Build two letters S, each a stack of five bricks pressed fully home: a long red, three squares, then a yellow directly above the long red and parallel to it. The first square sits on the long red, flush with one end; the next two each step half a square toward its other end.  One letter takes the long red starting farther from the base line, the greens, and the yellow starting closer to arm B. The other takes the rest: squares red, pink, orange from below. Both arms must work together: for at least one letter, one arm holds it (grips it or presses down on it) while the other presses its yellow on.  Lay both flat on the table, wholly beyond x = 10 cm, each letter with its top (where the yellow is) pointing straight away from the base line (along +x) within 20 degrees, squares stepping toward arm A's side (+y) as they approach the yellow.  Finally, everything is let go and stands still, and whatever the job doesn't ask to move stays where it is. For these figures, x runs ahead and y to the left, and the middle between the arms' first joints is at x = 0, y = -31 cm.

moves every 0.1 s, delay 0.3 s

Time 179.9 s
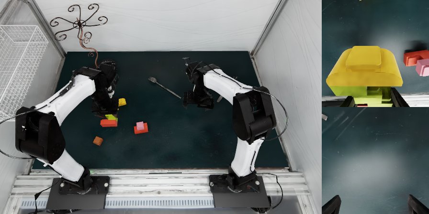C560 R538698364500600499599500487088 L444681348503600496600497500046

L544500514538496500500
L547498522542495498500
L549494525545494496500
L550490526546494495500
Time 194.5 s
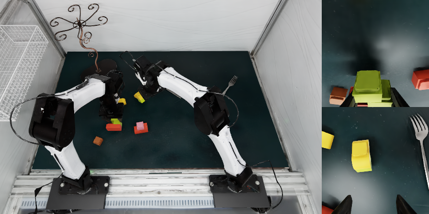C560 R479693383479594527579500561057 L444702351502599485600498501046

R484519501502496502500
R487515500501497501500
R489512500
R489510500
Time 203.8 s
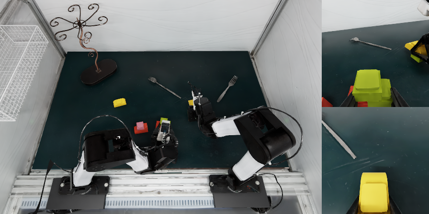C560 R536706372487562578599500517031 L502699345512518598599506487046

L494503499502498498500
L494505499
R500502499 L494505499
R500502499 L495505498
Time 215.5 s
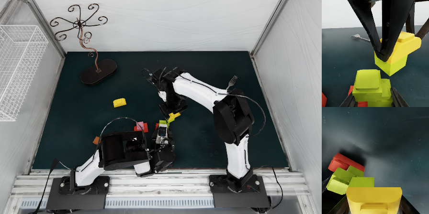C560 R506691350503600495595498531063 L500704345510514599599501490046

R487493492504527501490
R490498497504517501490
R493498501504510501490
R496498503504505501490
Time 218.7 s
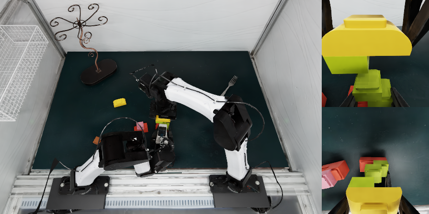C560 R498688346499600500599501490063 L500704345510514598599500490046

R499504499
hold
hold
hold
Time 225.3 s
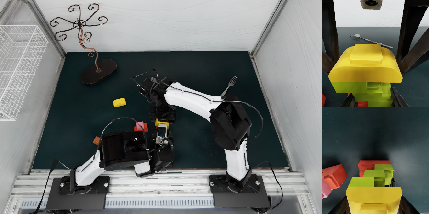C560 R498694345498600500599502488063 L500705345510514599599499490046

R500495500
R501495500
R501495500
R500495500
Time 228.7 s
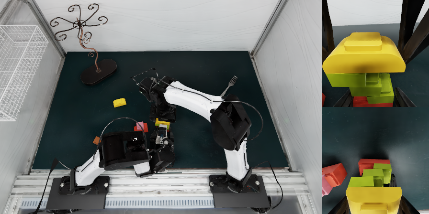C560 R498693345498600500599502488063 L500706345511516598599502488058

R502502499 L500495501501499497500
R501502499 L500497501
R501502499 L500498500
R501502499 L500498500
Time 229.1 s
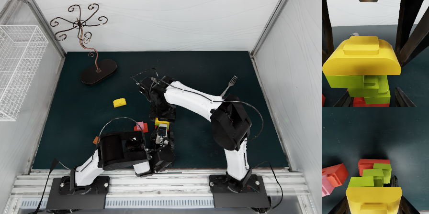C560 R498692346498600500599502488063 L500705345512515598599500488058

R502502499
R501502499
R502502499
R501502499
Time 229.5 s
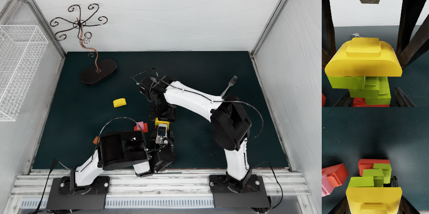C560 R498692346498600500599502488063 L500704345511515598599499489058

R501502499
R501502499
R501503499
R501504499
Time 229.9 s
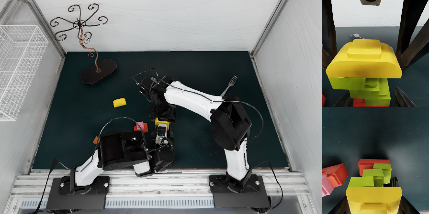C560 R498692346498600500599502488063 L500704345511514598599498489058

R501505500
R501505500
R501505500
R501505499
R501505499
R501505499
R501504500
R500503501
R500503501
R500503500
R500502500
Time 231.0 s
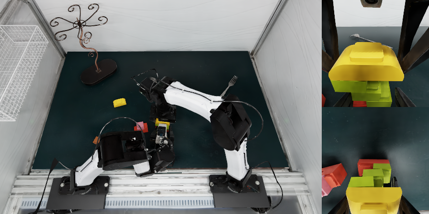C560 R498693345498600500599502488063 L500704345511514598599498489058

hold
hold
R500502500 L500502500
R500502500 L500502500
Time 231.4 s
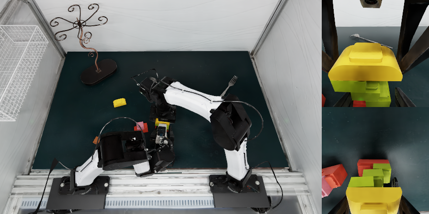C560 R498693345498600500599502488063 L500704345511514598599498489058

R500503500 L500503500500500501493
R500503500 L500504500500500501493
R500503500 L500503501500500501493
L500503501
L500503501500500501494
L501504499500501500495
L501503499500501500494
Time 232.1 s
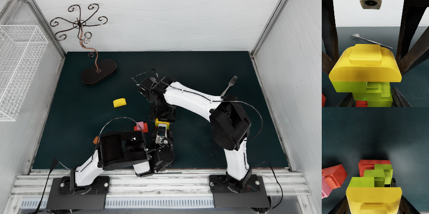C560 R498694346499600500599501488063 L500704345511514598599498489048

L501503500500501501495
L501503500500501501495
L500503500500501501505
L501503500
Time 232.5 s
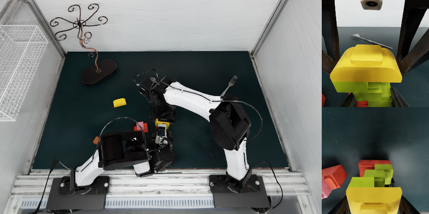C560 R498694346499600500599501488063 L500704345511514598599497489046

L501503500
L501503500
L501503500
L501503499
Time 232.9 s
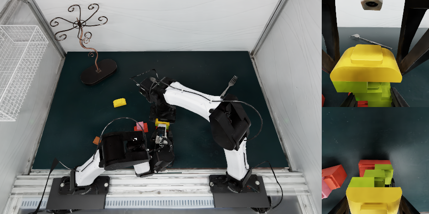C560 R498694346499600500599501488063 L500704345511513598599497489046

L501503499
L500502500
L500502500
L500502500
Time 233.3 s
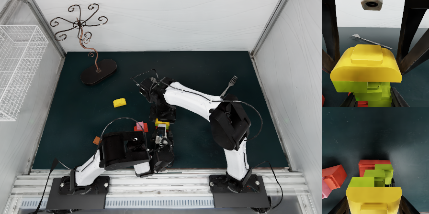C560 R498694346499600500599501488063 L500704345511513598599497489046

L500502499
L500502500
L500502500
L499502500
L500502499
R500502500 L500501499
R500504500 L500500500
R501509499
R501515499
R501515499
R502514499
R502507499
R501500498
R501500498
hold
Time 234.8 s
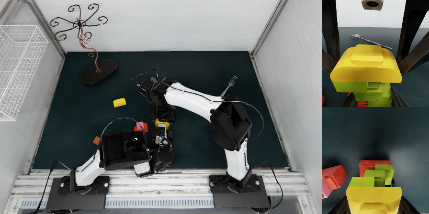C560 R498694346498600501599502488063 L500704345511513598599497489046

hold
hold
hold
hold
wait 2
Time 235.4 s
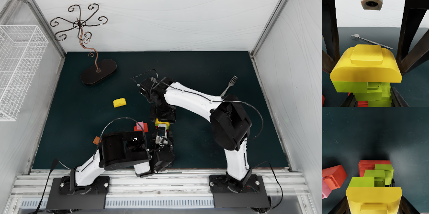C560 R498694346498600500599502488063 L500704345511514598599497489046

R500502500498500500490
R500504500
R500508500497500500490 L499499500500500501500
R499513499496499501490 L499500500500500503500
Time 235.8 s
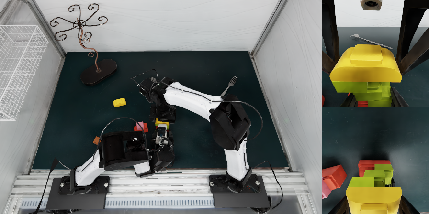C560 R498694346499600500599501488063 L500704345511514598599498489046

R499512499496499501490 L499500500500500505500
R499512499496499501490 L499500500500500506500
R499512499497499500490 L499500500501499505500
R499512499 L499499500501499504500
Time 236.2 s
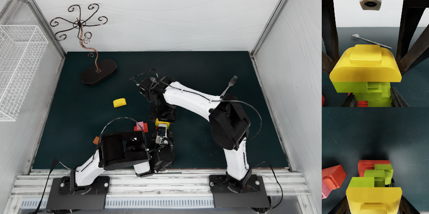C560 R498694346499600499599501488063 L500704345511514598599498489046

R498513498 L499499500501499502500
R498513498 L499499500500499500500
R498509498
R499506499499499500490
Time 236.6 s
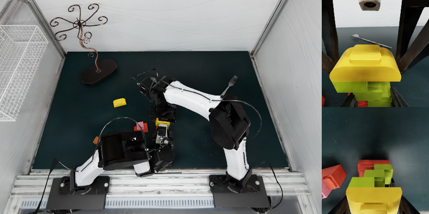C560 R498694346499600498599501488063 L501704345511514598599500489046

R498504499
R498501499500499500490
R498501499
R499501499
hold
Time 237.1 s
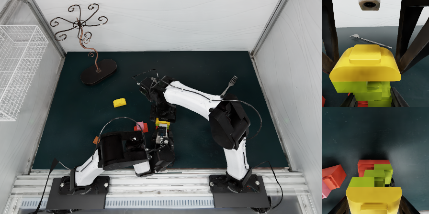C560 R498694346499600498599501487063 L501704345511514598599500488046

hold
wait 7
L499500500500499498514
hold
L499500500500500497505
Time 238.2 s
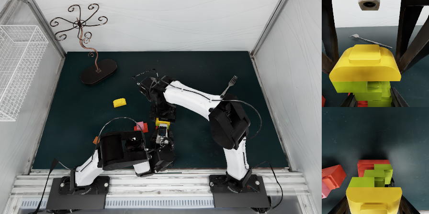C560 R498694346499600498599501488063 L501704345511515598599500489046

L501497501501500494500
R501501500 L501495501501500493500
R502502500 L501495501501500493500
R503503499 L501496501501500494500
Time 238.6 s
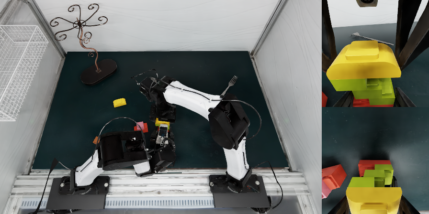C560 R498694346498600497599501488063 L500706345511516598599504489056

R504504499 L501496501501499494500
R504504499 L501497501501499495500
R505505499 L501499501501499496500
R504505498
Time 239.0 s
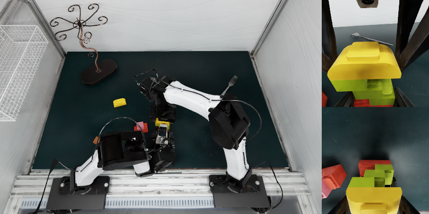C560 R498694346498600498599502488063 L500705345511515598599502488056

R504505498
R504505498
R504505498
R504505498
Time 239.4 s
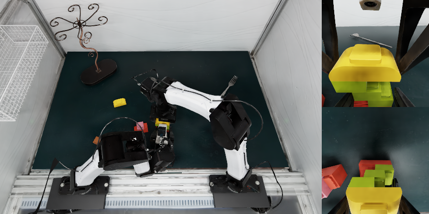C560 R498694346497600498599503488063 L500705345511515598599499489056

R504505498
R504505498
R504505498
R505505498
R505505498
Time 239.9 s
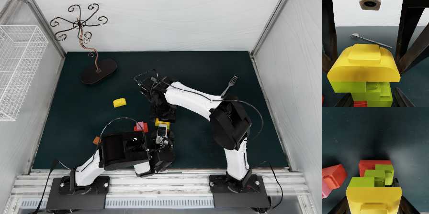C560 R498694346497600498599503488063 L501705345511514598599498489056

R504505498
R504505498
R504505498
R504505498499500497490
R504505498499500496490
R504505499499500495490
R505505499499501495490
R505504499499501495490
R505505499499501495490
R504504500499501495490
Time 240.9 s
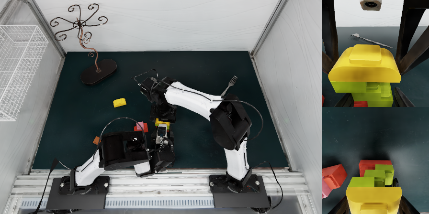C560 R498694346497600498599503488063 L500705345511514598599498489056

R503503500499501496490
R502502500500500497490
R501501500
hold
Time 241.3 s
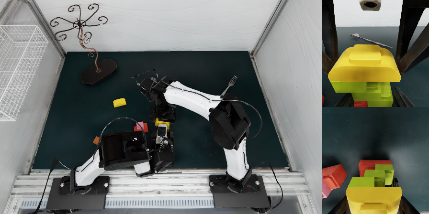C560 R498694346498600498599501488063 L500705345511514598599498489056

hold
hold
hold
hold
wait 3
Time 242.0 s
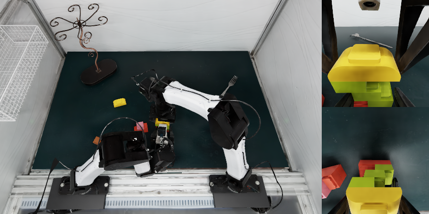C560 R498694346500600498599500489063 L500705345511514598599498489056

hold
R501500501500501499515
R501499501500501499515 L500499501
R502498501500501499514
R499490502
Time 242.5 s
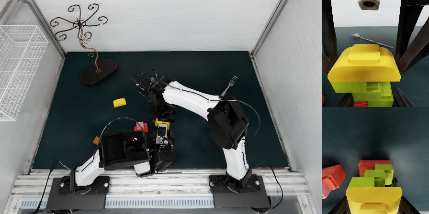C560 R498694346500600498599500489063 L500705345511514598599498489056

R497473503503501504500
R496463504503501505500
R496444505503501506500
R496430505503501506500
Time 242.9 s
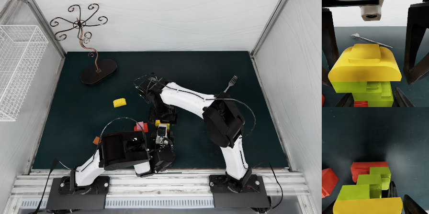C560 R499698345505600495599494488076 L500705345511514598599498489056

R509436508503501505500 L501500501
R523448510502501504500
R547476515501501502505 L501499500500501500493
R560488524502500503506 L501500500500501500493
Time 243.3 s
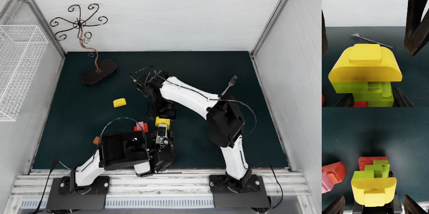C560 R498684347503600497599497488076 L500705345511514598599498489056

R566496529505498505507 L501500500500501500493
R562499535508496508500
R554500538510495509505
R549500539512494509500
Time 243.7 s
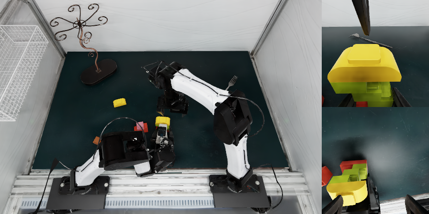C560 R516687351508599489598490483083 L501705345511514598599499489048

R534504534512493508500 L500500500500500500494
R522507527512493507500 L500500500500500500494
R507504521512494507500 L499500500500500500495
R497501517512495507500 L499500500500500500505
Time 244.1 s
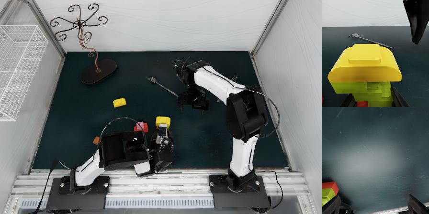C560 R536695359506599488598491482087 L501705345512514598599499488047

R494493516511496507500
R493488514510497506500
R493484513509498506500
R494483511508499505500
